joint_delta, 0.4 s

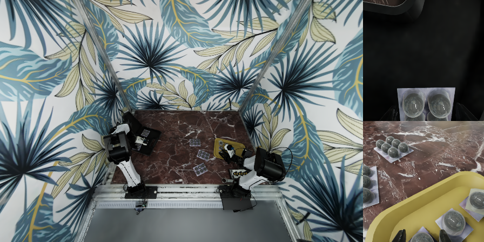R joints -26 94 13 27 -59 -50, 270 -278 28, 64 64 -43, 70 -71 -1, 34. L joints 20 114 78 -58 7 119, 329 399 34, -4 -14 -99, -99 16 2, 61. Camera -103 63 900, 62 -2 -78, -1 -100 2

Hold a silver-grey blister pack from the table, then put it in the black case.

R497370528336494495499 L495470534436501495501
